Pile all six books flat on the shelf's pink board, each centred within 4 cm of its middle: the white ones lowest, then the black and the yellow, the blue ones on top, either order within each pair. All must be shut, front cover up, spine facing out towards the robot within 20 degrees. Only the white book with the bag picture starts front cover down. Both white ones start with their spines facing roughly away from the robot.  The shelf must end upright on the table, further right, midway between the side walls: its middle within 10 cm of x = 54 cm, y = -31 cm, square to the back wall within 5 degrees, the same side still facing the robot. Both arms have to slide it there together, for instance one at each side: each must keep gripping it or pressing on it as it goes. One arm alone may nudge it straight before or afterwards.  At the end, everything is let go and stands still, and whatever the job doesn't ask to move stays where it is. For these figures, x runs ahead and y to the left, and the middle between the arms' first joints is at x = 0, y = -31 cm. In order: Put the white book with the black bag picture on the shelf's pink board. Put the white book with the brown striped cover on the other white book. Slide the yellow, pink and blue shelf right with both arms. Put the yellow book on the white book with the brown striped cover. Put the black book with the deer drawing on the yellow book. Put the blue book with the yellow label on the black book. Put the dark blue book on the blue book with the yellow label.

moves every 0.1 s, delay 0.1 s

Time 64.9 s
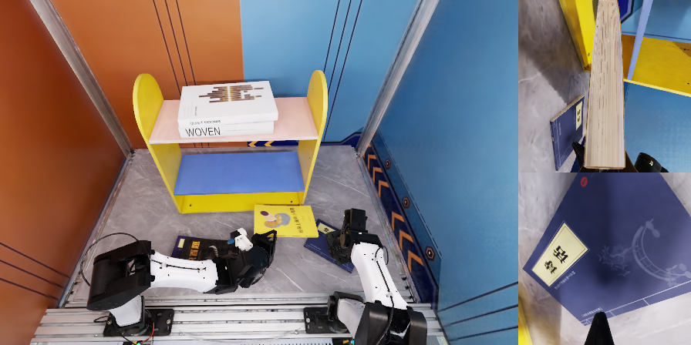C550 R564711337492593535521536409000 L511682340550529582503405532012

R497491506503496501500 L465382497514497499490
R498491506503497501500 L466378497514498498490
R499492506503498500500 L464376495515499498490
R500494505 L462376494515499498490
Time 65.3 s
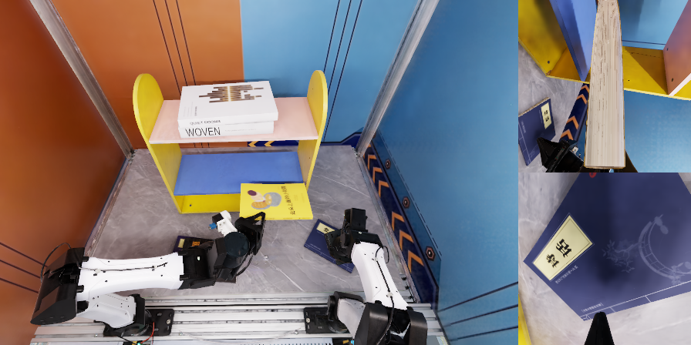C550 R563710338489593535524537410000 L502652339548520585502402521012

R500497503 L460377493514499498490
L458379492514499498490
L457382491514500499490
L455385490514500499490
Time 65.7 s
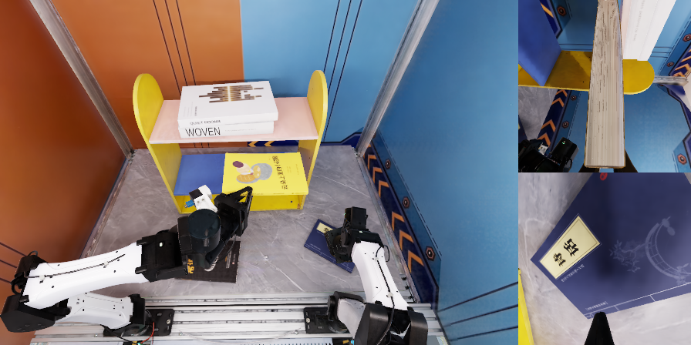C550 R563709339489593536525538411000 L493619337548509587502400510012

L457396490513500499490
L459407490512500499490
L467428492509500500490
L476445494508501501490
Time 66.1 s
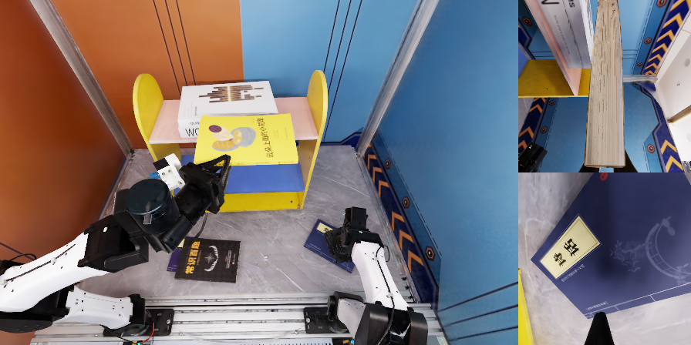C550 R563709339489593536525538411000 L483590335547499588500400499012

L485467497505501502490
L490480498504502501490
L492484497503502499490
L491480496504502496490
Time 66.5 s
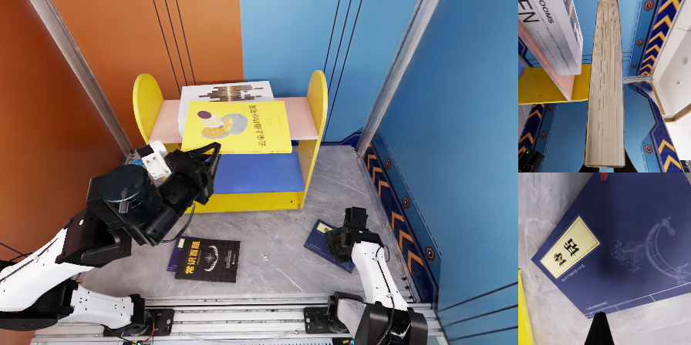C550 R563709339489593536525538411000 L480584335546499589505400497012

L490477496504502495490
L490476496504502494490
L490477496504502493490
L492481497503502494490
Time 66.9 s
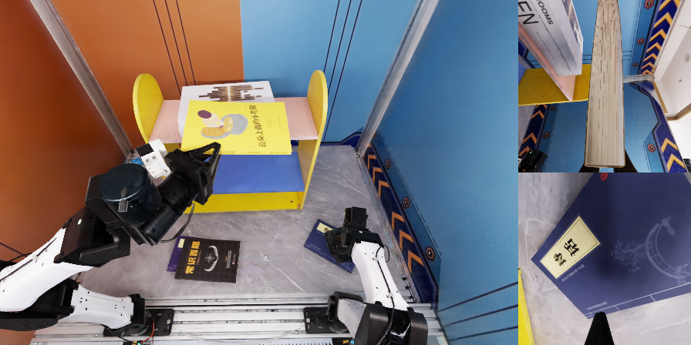C550 R563709339489593536525538411000 L480583335547499588506400496012

L493486497502501495490
L494489498501501496490
L495491498501501496490
L496495499
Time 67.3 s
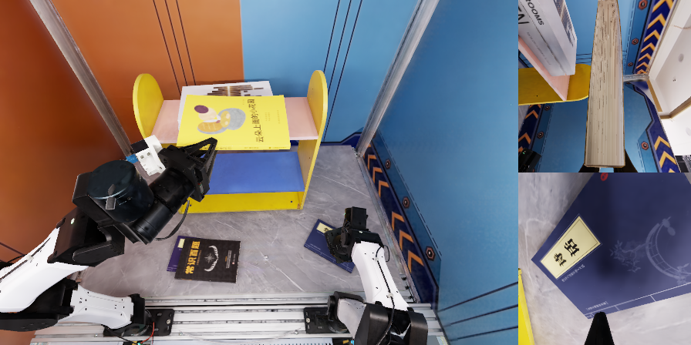C550 R563709339489593536525538411000 L479580334548496588503400494012

L499498499
L501502500
L504505501
L504505501
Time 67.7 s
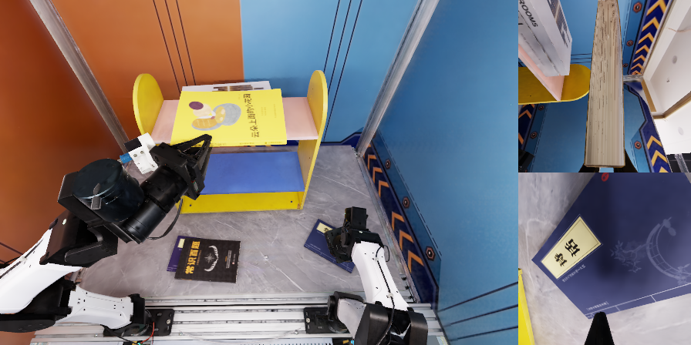C550 R563709339489592536525538411000 L477577334548494588500400493012

L504505501
L504505501
L504505501
L504505501
L504505501
L504505501
L503505501
L503504501
L502502501
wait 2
